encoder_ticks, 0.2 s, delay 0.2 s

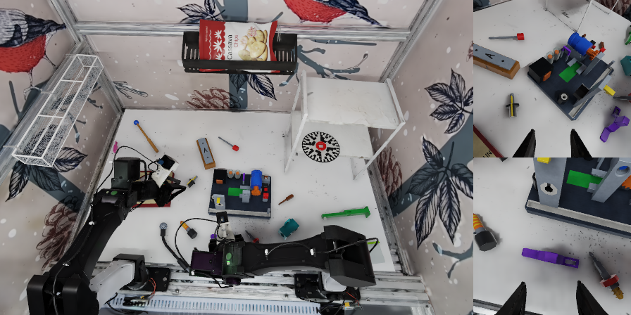R joints 89 97 66 -49 39 72, 112 22 105, 61 11 -78, 21 -98 2, 47. L joints -2 60 40 -31 43 25, 262 182 172, 45 -68 -58, -73 -65 19, 31. Camera -108 -19 932, 54 2 -84, 4 -100 0
3059,3151,2804,1488,2488,2868,47,2029,2729,2509,1701,2534,2335,31

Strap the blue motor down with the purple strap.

3092,3237,2847,1435,2571,3046,48,2029,2734,2509,1704,2540,2335,31
